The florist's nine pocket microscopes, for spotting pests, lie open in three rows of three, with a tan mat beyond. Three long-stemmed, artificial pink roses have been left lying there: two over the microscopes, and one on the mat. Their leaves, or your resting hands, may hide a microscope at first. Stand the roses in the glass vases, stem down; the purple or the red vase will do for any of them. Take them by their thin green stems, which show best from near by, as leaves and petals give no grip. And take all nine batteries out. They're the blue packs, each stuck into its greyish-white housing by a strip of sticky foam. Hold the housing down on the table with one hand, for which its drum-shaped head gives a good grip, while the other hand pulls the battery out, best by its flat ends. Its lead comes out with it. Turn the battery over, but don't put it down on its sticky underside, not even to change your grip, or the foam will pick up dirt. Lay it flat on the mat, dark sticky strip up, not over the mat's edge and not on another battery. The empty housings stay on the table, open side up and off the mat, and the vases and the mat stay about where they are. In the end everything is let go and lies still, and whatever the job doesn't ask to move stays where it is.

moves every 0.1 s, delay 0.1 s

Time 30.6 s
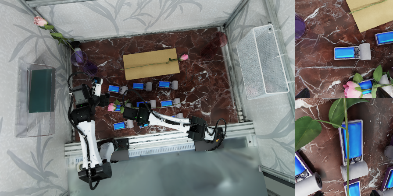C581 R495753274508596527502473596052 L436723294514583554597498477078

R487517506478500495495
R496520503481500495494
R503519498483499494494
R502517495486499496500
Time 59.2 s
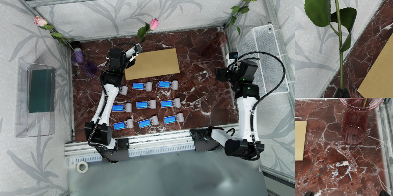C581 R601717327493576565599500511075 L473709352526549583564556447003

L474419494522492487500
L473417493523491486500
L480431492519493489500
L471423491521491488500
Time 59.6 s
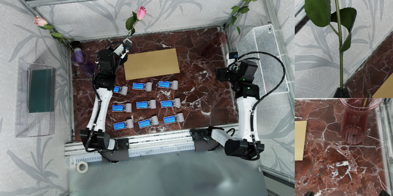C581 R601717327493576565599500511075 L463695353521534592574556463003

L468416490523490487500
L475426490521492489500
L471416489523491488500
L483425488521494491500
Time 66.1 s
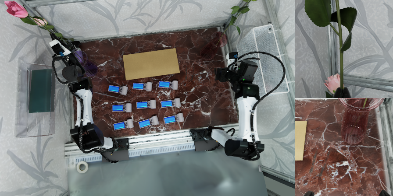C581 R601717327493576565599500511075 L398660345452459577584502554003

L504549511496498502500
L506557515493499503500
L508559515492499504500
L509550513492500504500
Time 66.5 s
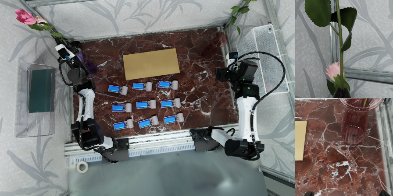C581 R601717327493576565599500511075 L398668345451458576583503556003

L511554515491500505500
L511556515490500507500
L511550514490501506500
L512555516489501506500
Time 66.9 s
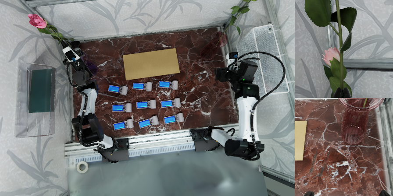C581 R601717327493576565599500511075 L399680347451459577582509557003

L513551515489502506500
L514551514490502507500
L512545513491502505500
L512542512491502505500
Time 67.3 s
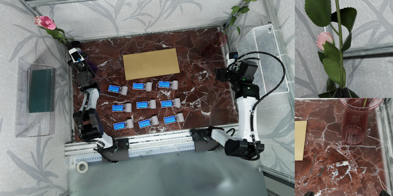C581 R601717327493576565599500511075 L400689349452461579581516557003

L512538511492503504500
L512538510492503504500
L512539511491503504500
L512540511491503503500
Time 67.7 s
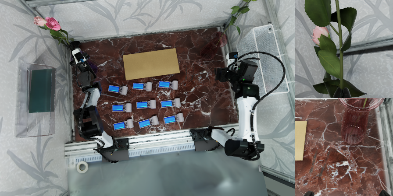C581 R601717327493576565599500511075 L401692349453461579580519557003

L512538511491503503500
L512538510491503503500
L511538510491503503500
L510537509492503502500
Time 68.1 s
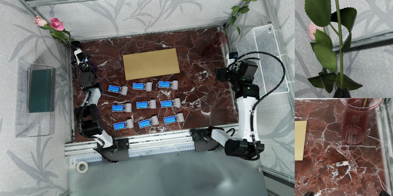C581 R601717327493576565599500511075 L402695350454461580579522556003

L510534509492503502500
L510531508493503501500
L510529508493503501500
L510529508493503501500
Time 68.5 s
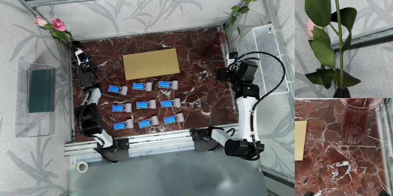C581 R601717327493576565599500511075 L402697351455461580579523556003

L510530508493503501500
L508527507493502501500
L504517505495501501500
L501504501
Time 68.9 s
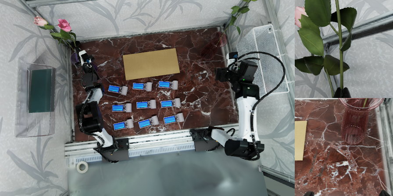C581 R601717327493576565599500511075 L404704352457466583580527553003

L500498500
L499498500
L499498500
L499498500
L499498500
L499498500
L499498500
L499498500
L499498500
L499498500
L500498500
L500498499
L499497499
L500497499
L500497499
L500497499
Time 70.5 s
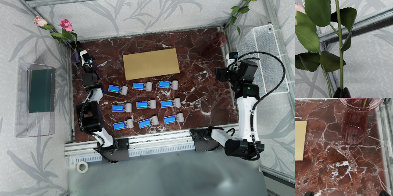C581 R601717327493576565599500511075 L404705353457467584580528552003

L500497499
R494506499501495501500 L500497499501500500531
R488511498502490502500 L500497499501500500531
R483516496503486503500 L503497494501500500519
R479514496505483504500 L506497489
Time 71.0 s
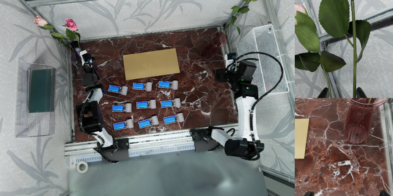C581 R599721327489576563599502515075 L404705353457467584580528552033

R479508497507483504500 L516495478
R480503499509483504500 L525493468
R484498500509486503500 L524490470
R486498500508487503500 L526488471503499500500
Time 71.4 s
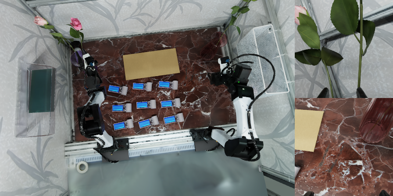C581 R594727325477575562596506528075 L408706348457469585581529551033

R486499499508488502500 L527491472503498500500
R486501498507488503500 L533495470
R488500498506490502500 L525496477
R487499498506489502500 L524503481496499498505
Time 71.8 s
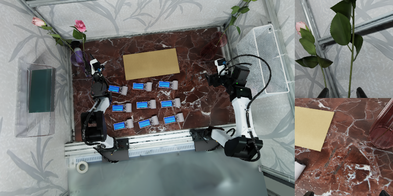C581 R590730325468572562592508539075 L420703340459467585582528550033

R486502498507488503500 L525511485490499496505
R486504496506488503500 L526518486486499495500
R485507496505487503500 L532523489483500494505
R484506497506486503500 L531531490480500494505
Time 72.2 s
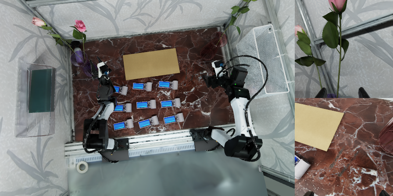C581 R586732324460569561587508548075 L430702335459473587583529548039

R485506498505487503500 L527535491479500494500
R484510497504487504500 L528537490478500493505
R483511497504486504500 L529538489478499492505
R484510496504487504500 L527536489479499493500
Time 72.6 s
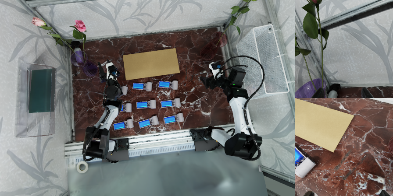C581 R583734324452566558582508557075 L441707333461490591586532540045

R483510496505486504500 L528534489480499493506
R482509495505486504500 L528530489480499493505
R483509496505487504500 L527523490483499493500
R483510495504486504500 L528522488482499492505
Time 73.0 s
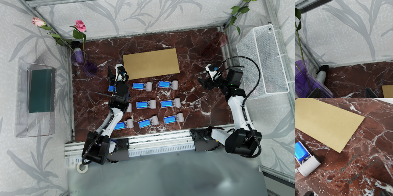C581 R579738323444562555575509566075 L453716330464511593589534531052

R482510495504485505500 L529525487481498492505
R482509494504486505500 L526524487482498493500
R480510493504486505500 L528526486482498493505
R479510492504485505500 L528531485480498494505
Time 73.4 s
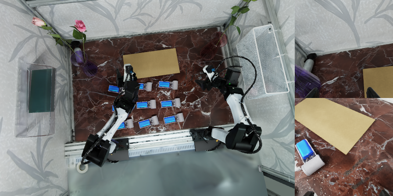C581 R576741323438560551568509572075 L463719327468525591592532524056

R480509493504486504500 L526532487481498495500
R480510493504485505500 L528536486479498495505
R480511492504485505500 L529538485478498495505
R481510492504486505500 L527535485479499496500
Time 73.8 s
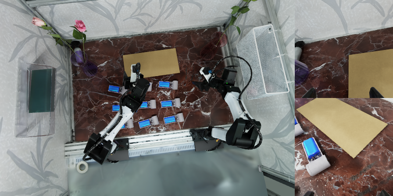C581 R572745322430556545558508581075 L475724324472543586594529517064

R480511491504485505500 L530535484479499495505
R479510491504485505500 L530536483478499495505
R481510491503486505500 L529534484479499495500
R480510490503486505500 L530535483479500495506
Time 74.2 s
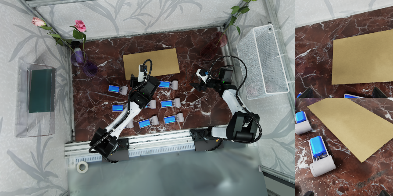C581 R567749321424553538548507587075 L486730321476559577596525511070

R480509491504485506500 L531536481478500495506
R480508491503486506500 L529533482479500496500
R479509492503486506500 L531534482479500496505
R478507493505486506500 L531534480478500496505
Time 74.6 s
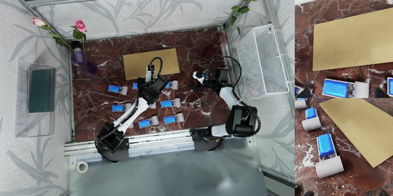C581 R563754319419550529538507592075 L498736318483573567598519504076

R480505495505486506500 L528532482479500497500
R479506495505486506500 L529534481478501497500
R477507496505485506500 L529537480477501497500
R479506494504487506500 L524534482479500497500
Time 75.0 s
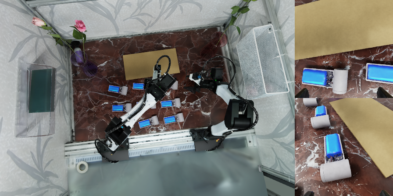C581 R558759318414547521527505596075 L509742316489584554599513499080

R478507494504487506500 L524536481478501497505
R479507494504488506500 L521536482478501498505
R479507495504488506500 L521534483480501498500
R483503495502490505500 L513530484484500500500
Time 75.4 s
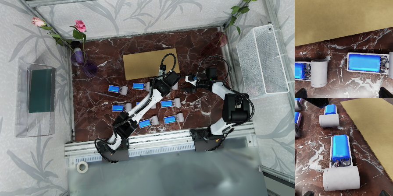C581 R552763317411544513515503599075 L518748314496592540600506495084

R489498496502493505500 L509528484485500501500
R494495497501496504500 L507525486486500501500
R495495496499497504500 L507524489487500500500
R495496496498498504500 L505524489488500501500
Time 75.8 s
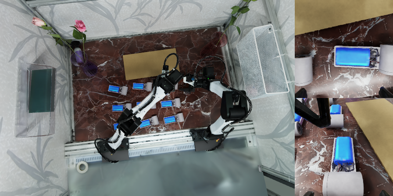C581 R550764317410543510510500599075 L523752312501595530600501493084

R496496496498498504500 L503524490489499502500
R496497497498498503500 L502522491490499502500
R497498497 L501522491490499502500
R498499498 L501522491490499502500
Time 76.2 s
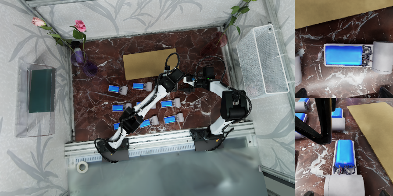C581 R549763317409540508509500600075 L526755311504597524600498492084

R499500498 L500520492491499503500
L497519493492499504500
L495517493493499504500
L493516493494498504500
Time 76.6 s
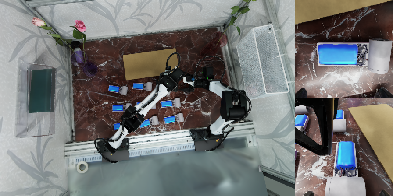C581 R549763316408540507508501600075 L528756311505598521600496491084

L493515494495498504500
L493515494495498504500
L494514495496499504500
L495511496497499503500
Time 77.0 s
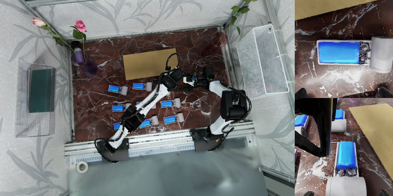C581 R549763316408540507508501600075 L527758310504598518600498492084

L497506497
L498501499
hold
hold
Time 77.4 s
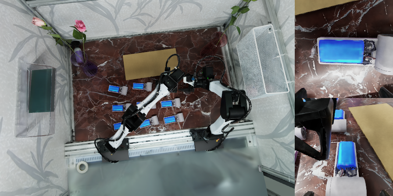C581 R548763316408540507508501600075 L527760309502599516600499493084

R498505500500501499500 L499507510500501501500
R496508500500502499500 L499512518499503501500
R495509499 L500514522500503501500
R495512498500503499500 L498514522500503500500
R496514499500504499500 L498510518500504500500
R496514500500504498500 L501506516501504499500
